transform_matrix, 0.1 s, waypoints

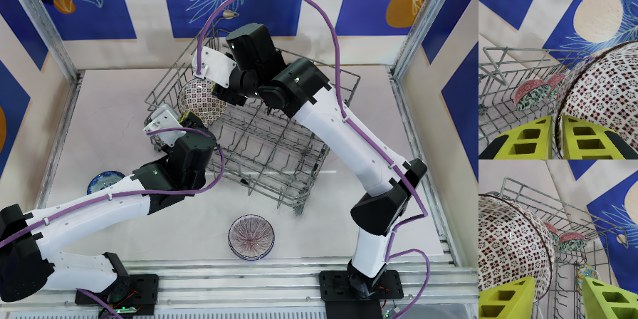R 365 33 382, 66 49 -57, 75 -36 56, 34. L 323 115 297, 97 14 -19, 22 -79 58, 5. Camera -179 -4 938, 52 0 -86, -2 -100 -1
right matrix: -0.071 0.749 0.659 0.365 0.791 -0.360 0.495 0.033 0.608 0.557 -0.566 0.382; gripper: 0.034
left matrix: 0.065 0.223 0.973 0.323 0.603 -0.785 0.140 0.115 0.795 0.578 -0.186 0.297; gripper: 0.005

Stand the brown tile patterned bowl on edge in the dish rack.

right matrix: -0.080 0.747 0.660 0.377 0.798 -0.349 0.491 0.049 0.597 0.566 -0.568 0.366
left matrix: 0.073 0.222 0.972 0.323 0.603 -0.786 0.135 0.115 0.795 0.576 -0.191 0.297; gripper: 0.000
